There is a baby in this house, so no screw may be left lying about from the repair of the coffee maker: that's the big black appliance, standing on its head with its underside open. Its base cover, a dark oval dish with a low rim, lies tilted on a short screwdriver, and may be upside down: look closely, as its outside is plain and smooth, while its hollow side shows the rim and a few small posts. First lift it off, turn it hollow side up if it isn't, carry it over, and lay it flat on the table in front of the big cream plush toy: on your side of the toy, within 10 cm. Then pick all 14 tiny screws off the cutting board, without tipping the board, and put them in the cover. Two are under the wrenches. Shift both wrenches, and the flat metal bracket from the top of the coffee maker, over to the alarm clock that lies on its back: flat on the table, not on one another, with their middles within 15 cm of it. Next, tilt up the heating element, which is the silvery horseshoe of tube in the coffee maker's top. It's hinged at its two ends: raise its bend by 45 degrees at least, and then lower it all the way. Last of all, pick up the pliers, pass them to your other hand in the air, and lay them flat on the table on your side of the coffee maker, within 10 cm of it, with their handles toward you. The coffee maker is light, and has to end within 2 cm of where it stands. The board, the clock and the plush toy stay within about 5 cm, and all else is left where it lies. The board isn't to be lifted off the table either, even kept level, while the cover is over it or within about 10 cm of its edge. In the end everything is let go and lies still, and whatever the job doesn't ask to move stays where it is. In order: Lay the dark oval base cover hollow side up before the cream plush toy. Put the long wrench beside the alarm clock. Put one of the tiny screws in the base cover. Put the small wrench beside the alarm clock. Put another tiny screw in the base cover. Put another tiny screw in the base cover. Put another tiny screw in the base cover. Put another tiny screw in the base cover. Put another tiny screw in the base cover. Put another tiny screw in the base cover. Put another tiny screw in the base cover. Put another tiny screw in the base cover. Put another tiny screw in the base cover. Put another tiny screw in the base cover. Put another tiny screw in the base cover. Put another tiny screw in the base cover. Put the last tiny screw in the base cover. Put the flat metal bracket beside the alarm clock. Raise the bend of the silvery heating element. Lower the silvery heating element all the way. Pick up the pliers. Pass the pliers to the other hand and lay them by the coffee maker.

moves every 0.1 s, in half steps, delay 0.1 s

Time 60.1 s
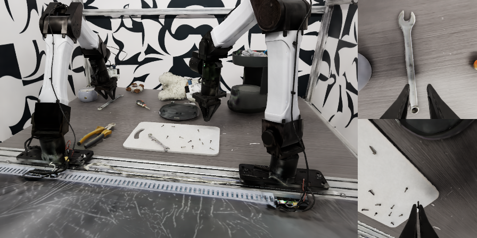C523 R523586450497600507579498561004 L419591522511595531595499469029

R448478657515506508497 L613448353508614498500
R446472664519506509497 L610458350508616498500
R445472662519506509497 L610454350512618497500
R451474653517506510497 L608452348513618494500
R459486630512506507497 L607452344511618493500
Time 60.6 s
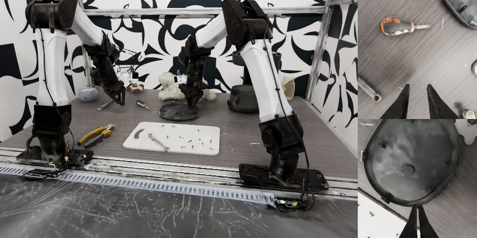C523 R510587486492598518582496557004 L440586490527595514551498414029

R468496610510506506497 L602458343509618493500
R486512564 L599462340507616494500
R498524530 L596466335504616493500
R510520506 L591466334502614493496
R508510506 L587466335502612493500
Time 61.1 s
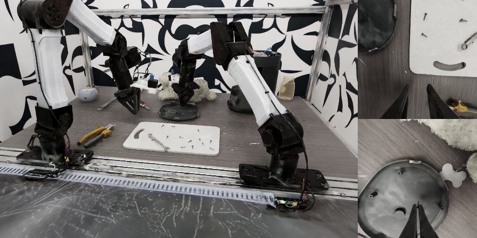C523 R503592503490597523583495555004 L461585462530595493481499402029

R507502509 L584468336500608492500
R508502508 L578470338498604492500
R508498506 L564488364498582492500
R508496506 L557508389498562492500
R508494506 L539514429498536492500
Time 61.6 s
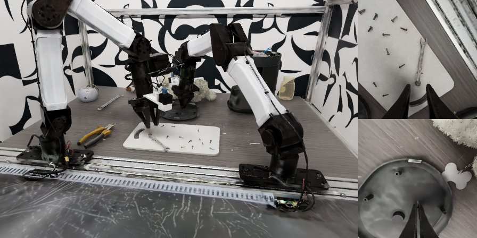C523 R503594503490597523583495555004 L478586432518595476424498435026

R508492506 L530512457499520490500
R508492506 L516498477499508490500
R505492505 L510488485499506490500
R503492503 L507482488497504490500
R501492502 L504480484498504492500
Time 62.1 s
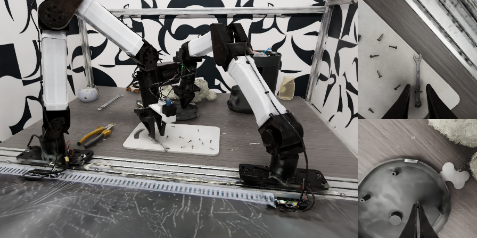C523 R504594504491597523584495554004 L482590427516595475418498443026

R498494501 L502480483496504493500
R498494501 L502480483496504493500
R498494501 L502480485496504493500
R498494501 L501480489498504494500
R498494501 L500484494
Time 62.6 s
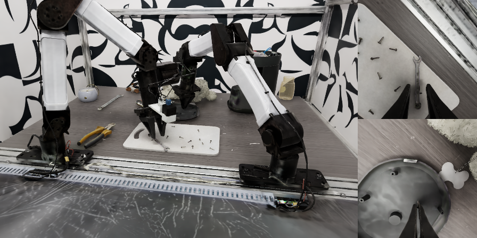C523 R504594504491597523584495554004 L483589426518595474418499443026

R498494501 L498492494
R498494501 L497498497
R498494501
R498494501
R498494501
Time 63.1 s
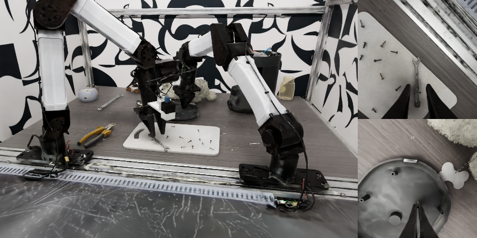C523 R504594504491597523584495554004 L483588425518594473417500444026

R498494501
R498494501
R498494501 L498516507500496500500
R498494501 L497530511500494500500
R500496500 L496542516500492500500
R498494501 L498548517499492498500
R498496501 L503544518501492498500
R498496501 L504540515501494498500
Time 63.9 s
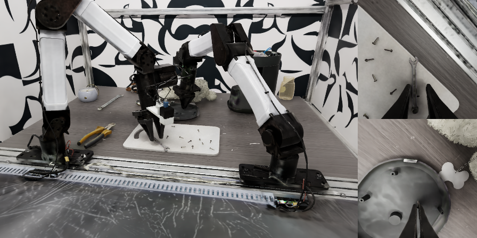C523 R504594504491597523584495554004 L481592425518595473417499444026

R500496500 L508526512
R500496500 L507520511
R500496500 L505514509
R500496500 L502514508
R498496501500500500514 L500514508498496501474
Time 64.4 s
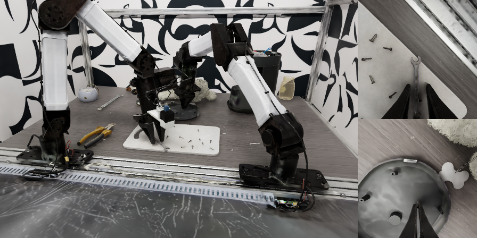C523 R504594504491597523584495554004 L482595426520594474418501443026

R500496500500500500513 L500514506499496502474
R500496500500500500510 L498512507499496502491
R501496502 L497512505501498502493
R498496501 L497512505501498502493
R498496501 L497512505501498504493
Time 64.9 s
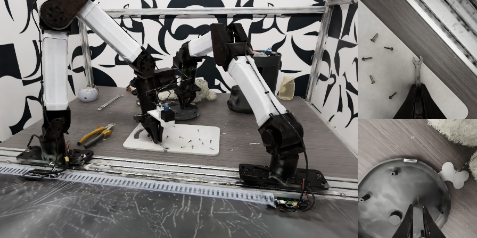C523 R504594504491597523584495554016 L482595426520594472418501442008

R502484493 L491494507
R504474484 L486478510
R512452451498496499500 L470442527503492503493
R519436418496494499500 L451406542503486503493
R532454373493488496500 L420400572506458498493
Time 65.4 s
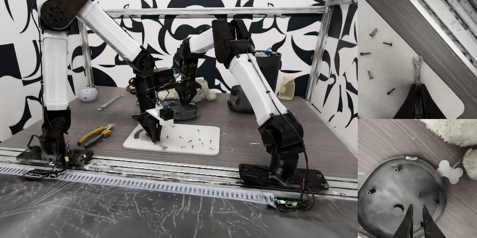C523 R506589501491597522584495554016 L480593428520594472421498439008

R531476348490482494500 L394412591506434498493
R527502333489476491500 L365450599501414504493
R523516334489474491500 L354482594496404507493
R525520333489472491500 L356494594493398506493
R529516334490474492500 L361492598497396505493
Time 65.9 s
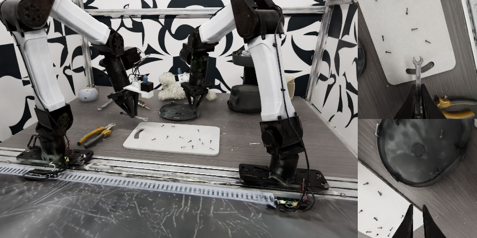C523 R514582468494599513578496563016 L457582449532594488461501408008

R532512336490474492500 L367486605501396502493
R531514334489474491500 L368486609502396501493
R533516333487474491500 L368486617505394503493
R539520332484476488500 L368484625505394503493
R539532355484482488500 L369480634507392502493
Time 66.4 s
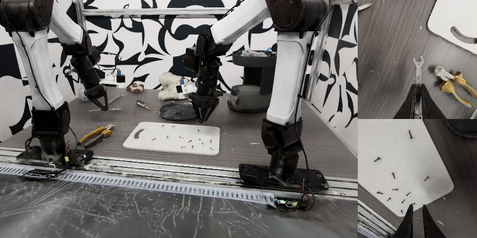C523 R518581438495600509567497574016 L431583467533594506525497403008

R536544374484488488500 L363478637507390504493
R528552420487496489500 L361478636507388504493
R520554453489500491500 L358478634507386504493
R511538480494504493500 L365492626507394504493
R505528488495502495500 L369504621507402504493
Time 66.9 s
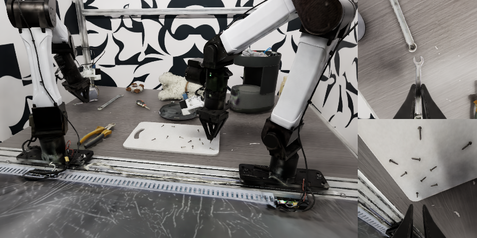C523 R523586417498600503559499581016 L401583492520595525585496448008

R505524488495502495500 L396534597508430506493
R507522488494500493500 L417556577508454506493
R509524487494500493500 L448556552508476506493
R509524487494500493500 L464546543510488508493
R509520487494500493500 L475518538513492509493
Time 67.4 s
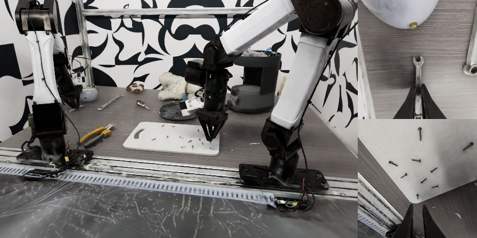C523 R523587417498600503559499581016 L387595504511596527598495481008

R506512492496500495500 L480510526510494508493
R503504497 L484510517506496507493
L486510510502496508493
L489510505502496506493
L489510505500496506493
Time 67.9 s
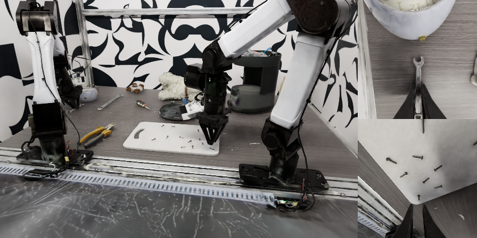C523 R524589416500600501559499581016 L385597508509594533598497482008

L488510503500496506493
L490510503500496506493
L490510503
L492510502
L494510500
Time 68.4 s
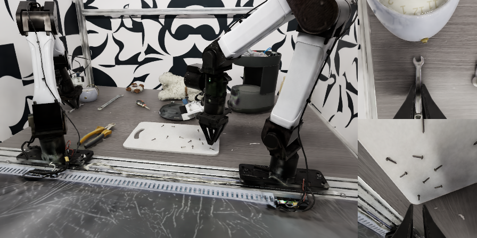C523 R524589416500600501559499581016 L385597509508594534598498483008

L495510497
L497510497
L499508496
L498508494
L498510494
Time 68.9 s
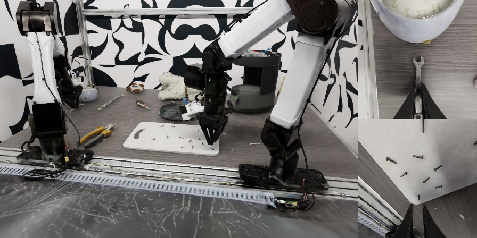C523 R524589416500600501559499581016 L384597509507594535599499483008

L498508494
L498508494
L498508494
R501512502498500501506 L498508494
R501524504498500501506 L498508494
R499532504 L498508494
R496532509 L500508494
R491526513505500505500 L498508494
R490520515505500505500 L498508494
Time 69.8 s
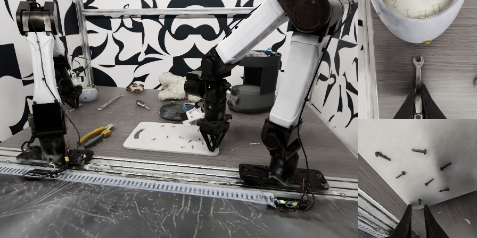C523 R525594414503600498559500581021 L384597509507594535599499483008

R491512513505500505500 L500508494
R493508512 L500508494
R492508510 L498506494496500501515
R492506510 L498504494496500501515
R492508510 L498502494496500501513
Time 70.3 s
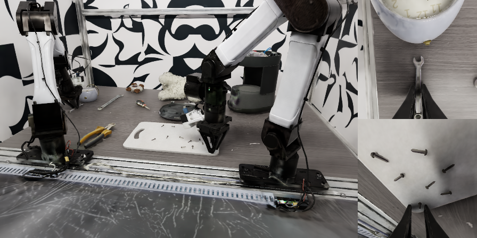C523 R525595415502600499559500581021 L384597509507594535599499483009

R493508512 L498500492
R493506512503500503478 L498500492
R492506510503500503478 L498500492
R494508508503500503492 L498500492
R496502507 L498500492
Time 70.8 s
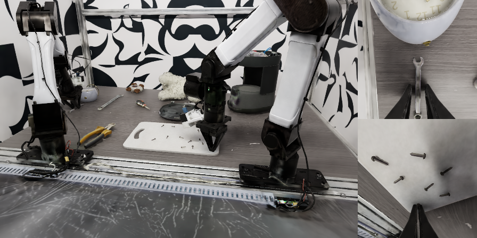C523 R524595415502600500559499581003 L384597509507593535599499483022

R497500505 L498500492
R497500505 L498500492
R498486507 L501484489
R499472511 L505468488
R494444531503504503497 L523432477
R487416551504510505497 L542396466498502499500
R479422597509524510497 L584390444498502499500
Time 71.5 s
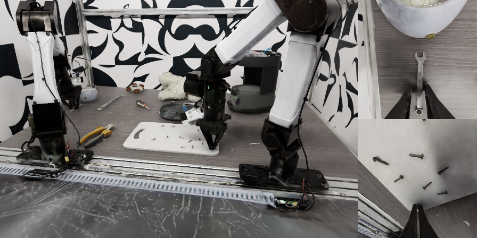C523 R524593417502600500560499580003 L383596506504595529599500485022

R478446624509536510497 L623396435503504497500
R480476645505548511497 L651432417499504496500
R474488656506554513497 L657462407495500495500
R466484669511558518497 L651476407493496496500
R459478677516562520497 L647474410496492495500
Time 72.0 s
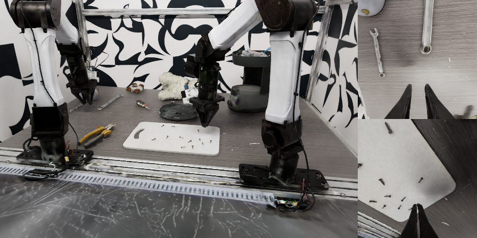C523 R521586440499600504577499564003 L405586492503597522598501480022

R459476681516564520497 L646472412498490494500
R460478681516566520497 L645472410498488492500
R464480678514566521497 L645474410496486493500
R468482671512566520497 L646478406493486491500
R474490648509558516497 L645480402492484492505
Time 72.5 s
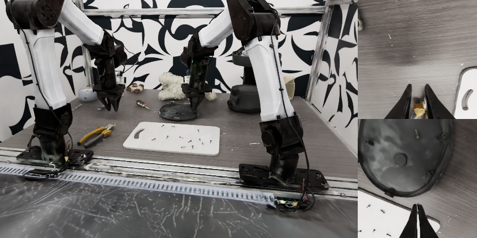C523 R512586479492598517596503527003 L438586471501599514597502475022

R481498628506552515497 L645480400492484492505
R493516579503536510497 L646480404490482492500
R500530546499522504497 L649478409489482491500
R505528517499512502497 L647478410487482491500
R503518518503508503497 L642478407485482492500
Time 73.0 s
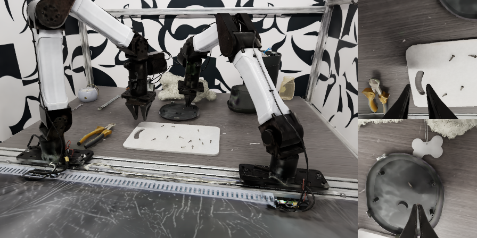C523 R508590498490597521600509504003 L464586452499600507596503474026

R501504520505506505497 L620494417485484490500
R501502518505506505497 L596508428485484490500
R504502515505504503497 L557516451487486491500
R506502513 L538512473491488490500
R505502511 L530496488494492487500
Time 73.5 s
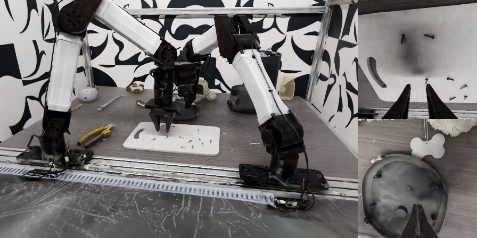C523 R508592498490597522600509502003 L485592438496600501597505478026

R505498511 L528486490496494485500
R506498513 L525482491496496485500
R505498511 L522482490496498486500
R504500507 L520482490494498487500
L520482490494498487500
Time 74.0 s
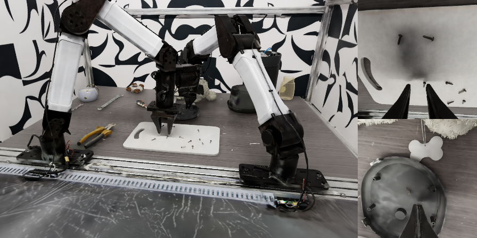C523 R509593500490597523599510501003 L486593438497600501598503481026

L518482491495500489500
L515482494497500490500
L512482499500500492500
L511484501502500493500
L507488502
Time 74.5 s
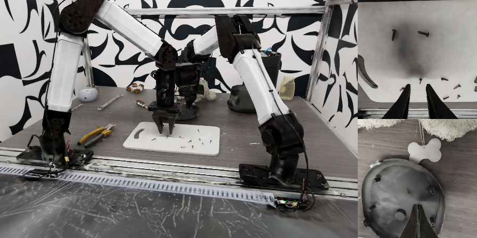C523 R509592500490597523599510501003 L488592436500600498598499481026

L504494501
hold
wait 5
L500512500500504500500
L501522498500506500500
L501532496501508502500
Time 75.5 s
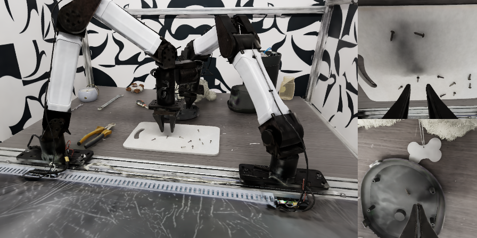C523 R509593500490597523599510501003 L489590436503600499598497481026

L496542493501510504500
L489546491500510506500
L484550494498508509500
L482542497498506509500
L482538497498504509500
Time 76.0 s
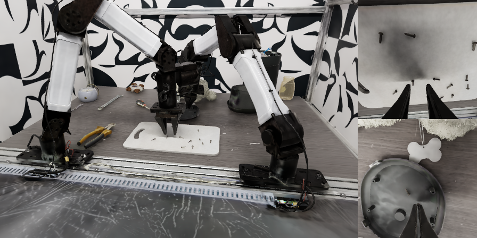C523 R509593500490597523599510501003 L491592436506600500597494478026

L481532497496504509500
L481530497496504509500
L480530495497504511500
L480530495497502511500
R500498500500500500514 L481526497496502509474
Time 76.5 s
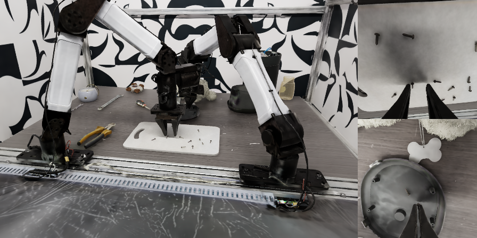C523 R509593500490597523599510501003 L491594436506600500597495477026

R500498500500500500513 L485516498498502507474
R500498500500500500510 L495510497499500502490
L500510494
L501508496
L499508496
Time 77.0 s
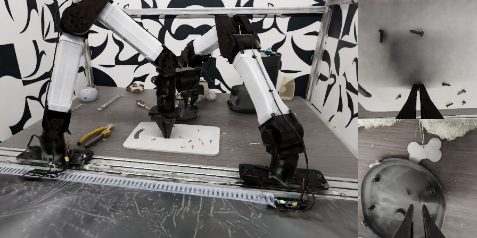C523 R509593500490597523599510501015 L489596436501600500597499476004

R500486494 L499494498
R503472489 L501478502
R523452463498502501500 L494450522
R542430441498504501500 L491420544501498496497
R575430409496508501500 L473422590506494490497
R599428400501512502500 L453434625511490487497
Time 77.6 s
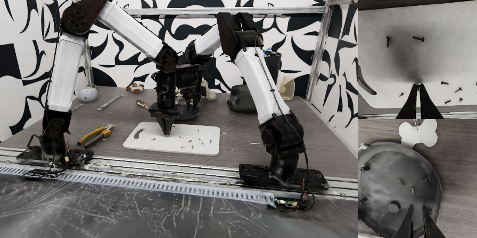C523 R512592493492598518600508500015 L488593439502600500597498477004

R617446391501516502500 L449450653515490486497
R620464392501516502500 L461462666517492485497
R600474381500516500505 L507464676522496482497
R581478372498516501505 L543470681524496481497
R536478358496518499500 L578476671522496482497
